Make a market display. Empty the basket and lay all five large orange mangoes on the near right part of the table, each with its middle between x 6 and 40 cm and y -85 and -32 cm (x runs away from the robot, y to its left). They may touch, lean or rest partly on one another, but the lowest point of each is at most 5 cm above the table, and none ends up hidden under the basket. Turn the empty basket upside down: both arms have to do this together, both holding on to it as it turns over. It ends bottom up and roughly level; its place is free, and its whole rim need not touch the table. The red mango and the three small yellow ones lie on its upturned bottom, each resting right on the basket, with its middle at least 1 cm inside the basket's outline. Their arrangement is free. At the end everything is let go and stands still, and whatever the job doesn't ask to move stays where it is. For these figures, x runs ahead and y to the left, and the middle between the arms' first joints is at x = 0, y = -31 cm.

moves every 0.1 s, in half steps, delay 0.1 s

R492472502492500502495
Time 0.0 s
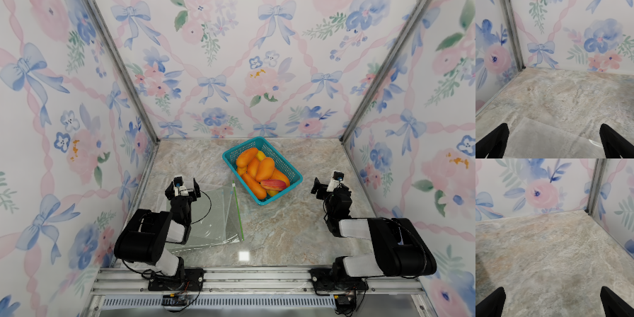C551 R605691372520527594598501479093 L441687371482510598598501518093

R482446504485502508495
R475416509479502509495
R471408512475504512500
R470440502464506512500
R468466492455506512500
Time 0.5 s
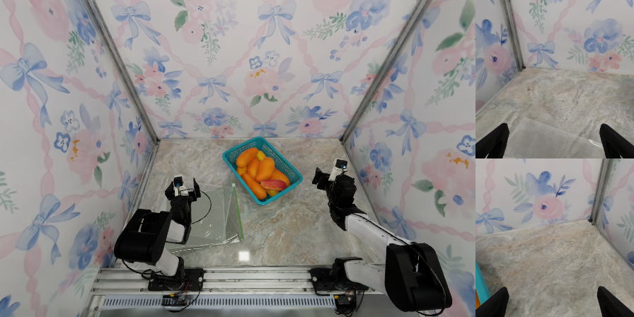C551 R601673376518530594598505480087 L441687371482510598598501518093

R460474490453506511500
R456464490456508510500
R447466497460508510500
R442480498459510508500
R437496498459510508500
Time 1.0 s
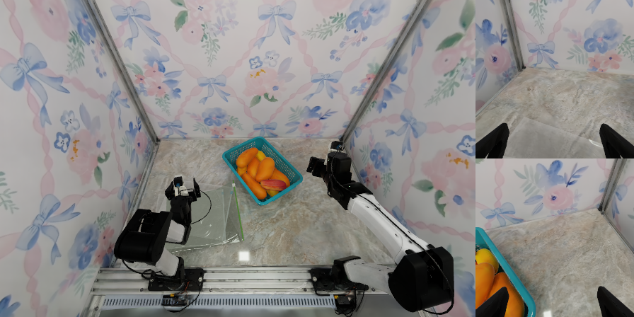C551 R590661378514549586597509479087 L441687371482510598598501518093

R433498498459512508500
R431500501464512508500
R431502501467512507500
R431510501467512507500
R430512503467512507500
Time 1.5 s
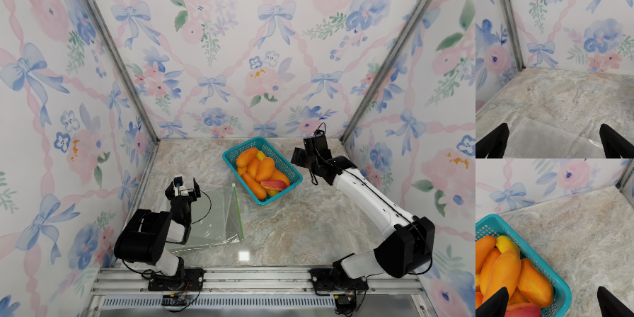C551 R573659383511567574597510476087 L441687371482510598598501518093

R430514503468512508500
R428516502468512508500
R428524500468510508500
R426532499467508507500
R429546496467506507500
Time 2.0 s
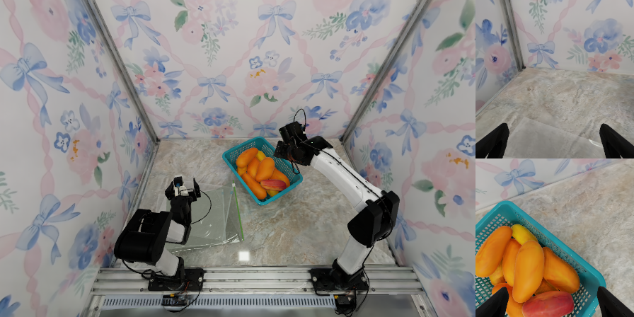C551 R556660388509578561595512471087 L441687371482510598598501518093

R430554494464506508500
R441560491467506507500
R451558490469506506500
R462552486472504505500
R476534485480502503500
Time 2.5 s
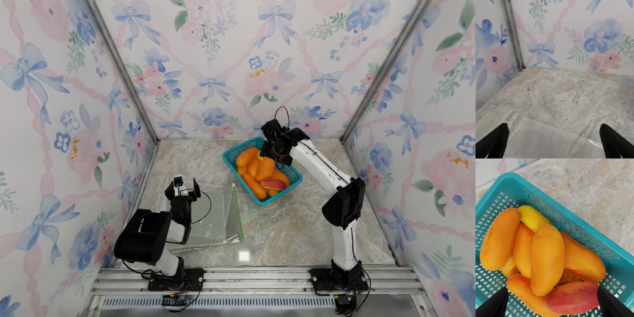C551 R543670391505589546593512466087 L441687371482510598598501518093

R480528487485502503500
R483526486486502501500
R481526490487502502500
R480528491488500501500
R483528489488500501500
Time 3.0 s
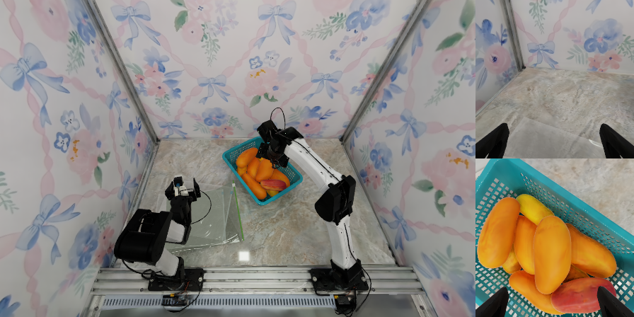C551 R540674391503591541592513464087 L441687371482510598598501518093

R484524491488500501500
R484522491490500501500
R486522492488500501500
R490518490491500500500
R491514491492500498500
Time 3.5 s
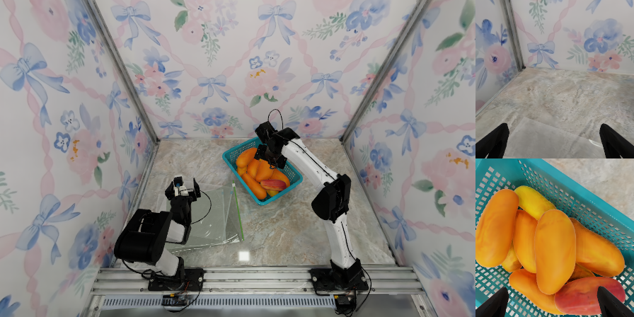C551 R538677391502593537592513464087 L441687371482510598598501518093

R495510488495500497500
R497508489495500497500
R497510489495500497500
R497510489495500497500
R496508491495500497500
R498508495
R499504497
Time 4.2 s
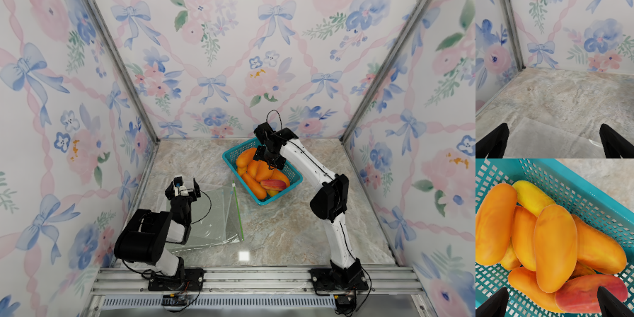C551 R537679390502594535592511463087 L441687371482510598598501518093

hold
hold
R501496503
R501496503
hold
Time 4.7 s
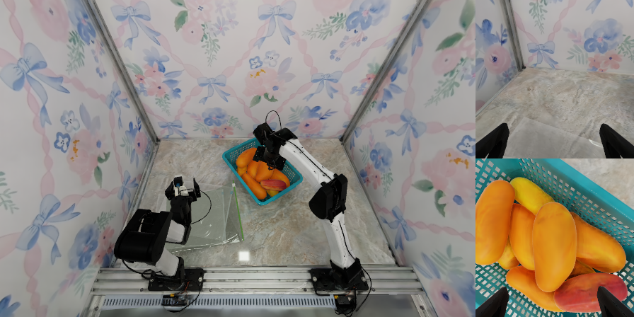C551 R537679389503594534592511463087 L441687371482510598598501518093

hold
hold
R501524507497502496500 L505494503497504501495
R500548513494504494500 L512488507495506502495
R500574521491506491500 L518478512490510501491
R503590524490508490500 L526472519487514502492
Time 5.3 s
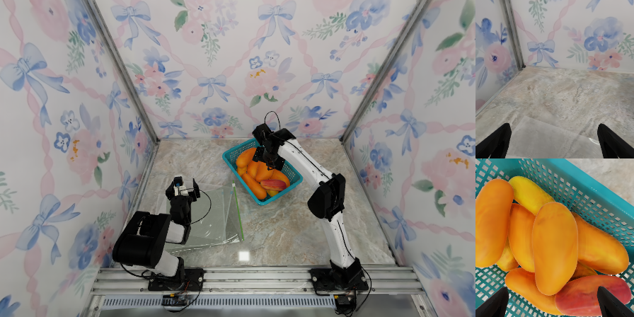C551 R536684391505595531592508462087 L441686371482511598598501518086

R507572524495508493500 L524482518486514501495
R508566532500508496500 L532494517478518504500
R508562536504506497500 L538504518472520505500
R509552530504504497500 L534502516478518504500
R514552524502504496500 L537498515479518505500
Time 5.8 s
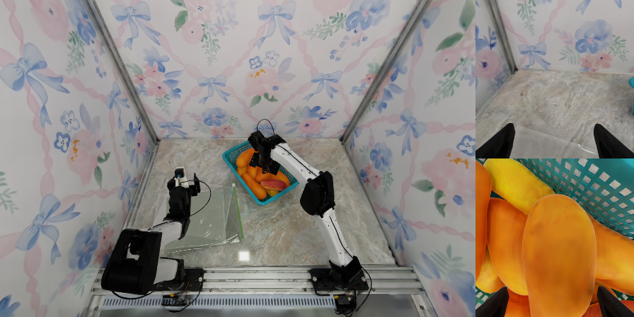C551 R535698394507596528592505460087 L446679375490517598599503510081

R517544518500504496500 L536500513479518505500
R514530517 L542494518479520505500
R513524514 L545484522482520504500
R512520511 L548486524479522505500
R513516509 L549490522479522505500
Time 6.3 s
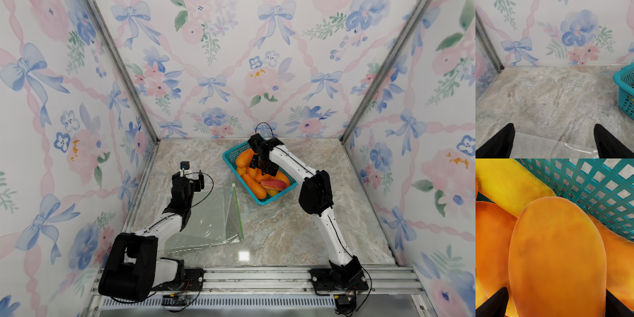C551 R535702396507596528591505459087 L451678378498527596600504501081

R514514508502502496495 L552496521477524506500
R514514508502502496495 L554504522474524506500
R515512506500502496491 L556510523472526505500
R513506505502502496491 L556510523472526505500
R512502504502502496491 L567510527469530506500
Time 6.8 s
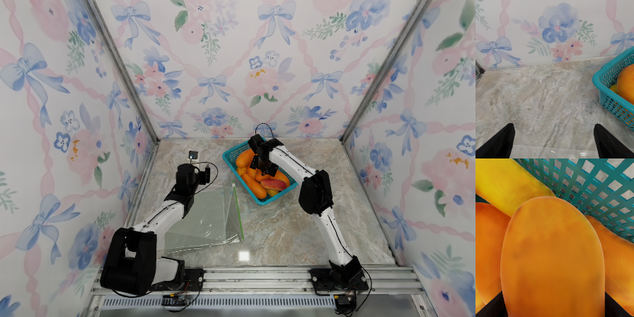C551 R536703396508596528591504459076 L461675384510538592599506487081

R508500502502500496491 L579510534465534506500
R504496500501500498491 L563510523472528505500
R503486499501500498491 L564516521469528506500
R502478496500500500491 L566522520467532507500
R502476496500500500491 L560516519472528505500
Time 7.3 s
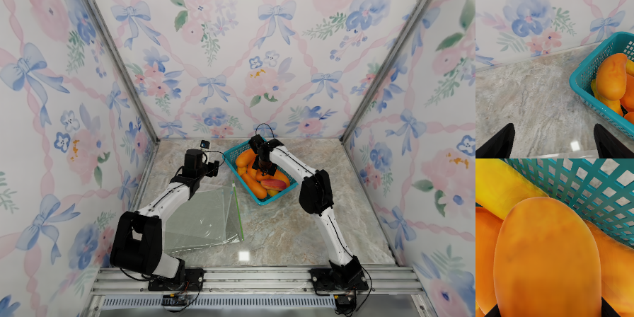C551 R536704397509595528591504458066 L471674391521551583596505472081

R499446497505500503491 L556514514475526505500
R496418498511500506495 L549518506475524505500
R495402497514500508495 L548514512478522504500
R492378498519500510495 L551514514476524503500
R490356497525498513506 L552516512475526505500
